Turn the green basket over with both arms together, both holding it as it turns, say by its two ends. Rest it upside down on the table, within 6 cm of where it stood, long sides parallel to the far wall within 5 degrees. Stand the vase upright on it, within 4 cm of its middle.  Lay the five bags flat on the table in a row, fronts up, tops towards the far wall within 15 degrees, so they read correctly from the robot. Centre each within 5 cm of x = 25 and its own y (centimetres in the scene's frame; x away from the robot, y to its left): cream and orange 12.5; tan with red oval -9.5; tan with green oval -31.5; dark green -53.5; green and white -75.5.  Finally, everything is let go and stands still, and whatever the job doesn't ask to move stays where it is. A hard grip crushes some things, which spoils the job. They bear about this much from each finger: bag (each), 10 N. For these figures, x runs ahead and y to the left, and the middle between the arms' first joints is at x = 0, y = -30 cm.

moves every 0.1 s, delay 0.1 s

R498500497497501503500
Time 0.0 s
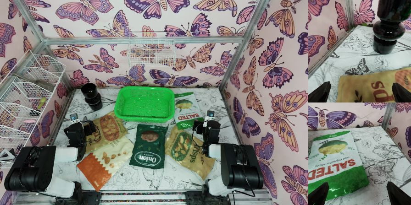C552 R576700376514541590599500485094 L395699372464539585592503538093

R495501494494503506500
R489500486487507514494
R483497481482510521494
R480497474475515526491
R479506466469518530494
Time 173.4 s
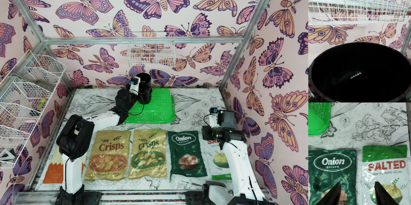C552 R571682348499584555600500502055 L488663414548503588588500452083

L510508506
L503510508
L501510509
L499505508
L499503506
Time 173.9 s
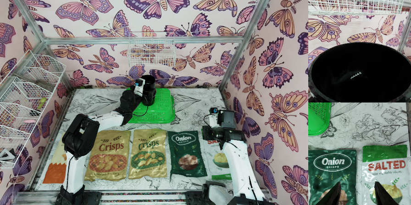C552 R571682348499584555600500502055 L493667414550504587587500450083

L498506506
L498509506
L498510505
L498512505
L498514504
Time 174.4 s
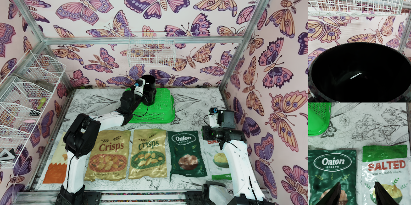C552 R571682348499584555600500502055 L493667415550502587587500450083

L497514504
L497514504
L497514504
L497514504
L497514504497500502490
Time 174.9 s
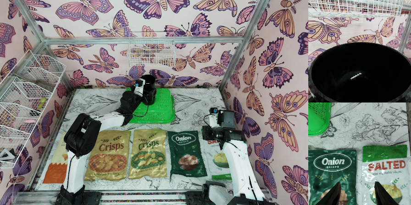C552 R571682348499584555600500502055 L493667415550501587587500450083

L497514503497500502490
L497513503497500502490
L498514503497500502490
L498513502497500502490
L499513502497500502490
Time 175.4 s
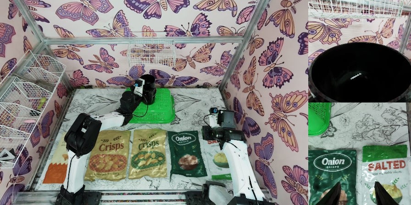C552 R571682348499584555600500502055 L493667416550499587587499450083

L499513501496500503490
L500513501496500503490
L500512501496500503490
L500512501496500503490
L500512500497500502490
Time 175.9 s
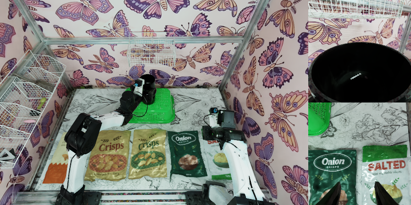C552 R571682348499584555600500502055 L493667416550499586586499450083

L499512500497500502490
L499511500497500502490
L499511500497500502490
L499511500497500502490
L499511500497499502490
L499511500497499502490
L499510500497499502490
L499510500497499502490
L499510500497499502490
L499510500497499502490
L499505500497500502514
L499500500498500502512
L500497500498500501509
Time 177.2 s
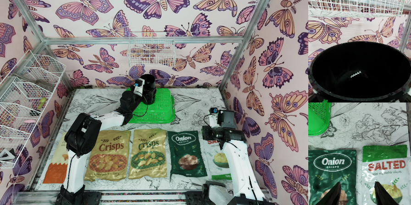C552 R571682348499584555600500502055 L492670416550503587587500450093

L503487498
L500487493
L497487488
L491486477
L485485467
